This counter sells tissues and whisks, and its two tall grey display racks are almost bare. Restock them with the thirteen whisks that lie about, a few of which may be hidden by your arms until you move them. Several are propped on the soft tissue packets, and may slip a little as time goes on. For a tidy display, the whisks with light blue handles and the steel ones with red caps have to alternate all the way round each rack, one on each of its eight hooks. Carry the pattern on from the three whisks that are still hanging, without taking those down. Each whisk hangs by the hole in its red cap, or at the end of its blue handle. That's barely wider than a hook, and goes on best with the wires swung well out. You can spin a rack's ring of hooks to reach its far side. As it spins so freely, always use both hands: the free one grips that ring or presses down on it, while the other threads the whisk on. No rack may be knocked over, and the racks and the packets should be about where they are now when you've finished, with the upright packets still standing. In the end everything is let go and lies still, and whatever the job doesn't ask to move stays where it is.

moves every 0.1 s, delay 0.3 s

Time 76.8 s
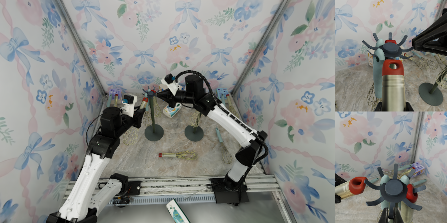C553 R488629368409526533535503594006 L471634352546527585589491454026

R499504499 L499479495508500497490
R500504500 L499480496508500497490
R500504500 L499481496508500498490
R500504500 L500484498506500498490
R500504499 L500493499503500499490
R500504500
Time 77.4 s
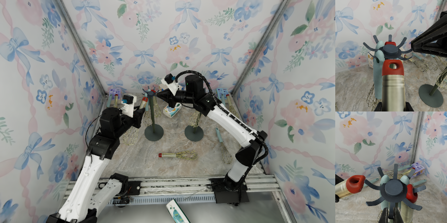C553 R488629369409525533535503594006 L471632351546523585589492454026

R500504499 L500504500
R500504500 L500505500
R500503499 L500505500
R500503500 L500505500
R500503499 L500505500
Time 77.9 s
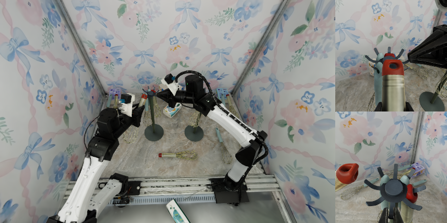C553 R488629369409525533535503594006 L471628351547517587588493454026

R500503500 L500505500
R500503500 L500504500
R500503500 L500503500
R500503499
R500503500
R500503500
R500503500
R500503500
